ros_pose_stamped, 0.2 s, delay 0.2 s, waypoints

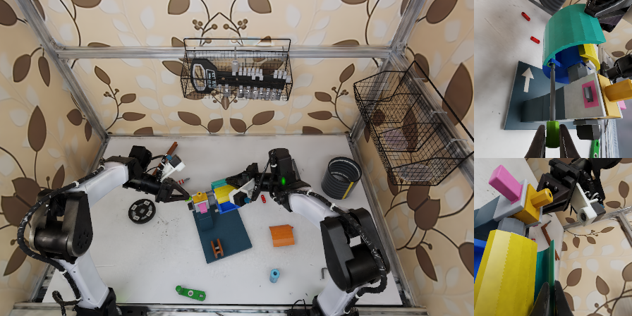R 362 -36 197, 24 93 -29, 46 16 87, 5. L 336 113 148, -5 -86 -50, -76 -29 58, 12. Camera -112 -78 901, 63 3 -78, 2 -100 -2
right_pose: {position: {x: 0.3624, y: -0.0356, z: 0.1974}, orientation: {x: -0.265, y: -0.759, z: -0.592, w: 0.049}}
right_gripper: {position: 0.0049}
left_pose: {position: {x: 0.3364, y: 0.1131, z: 0.1479}, orientation: {x: 0.781, y: -0.375, z: 0.188, w: 0.462}}
left_gripper: {position: 0.0117}

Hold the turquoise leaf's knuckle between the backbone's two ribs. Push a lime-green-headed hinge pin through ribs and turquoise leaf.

right_pose: {position: {x: 0.3624, y: -0.0356, z: 0.1974}, orientation: {x: -0.270, y: -0.759, z: -0.591, w: 0.050}}
right_gripper: {position: 0.0000}
left_pose: {position: {x: 0.3400, y: 0.1069, z: 0.1474}, orientation: {x: 0.781, y: -0.375, z: 0.190, w: 0.463}}
left_gripper: {position: 0.0000}
